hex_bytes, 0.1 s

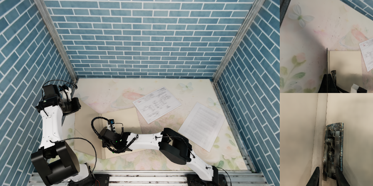R -188 872 357, -50 74 45, 87 40 29, 25. L -330 694 468, 18 79 58, 91 -37 21, 3. Camera 896, 1 78 63, 100 -1 0

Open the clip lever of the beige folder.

7EE8037F38108847C3B6F800800800800800800FFF
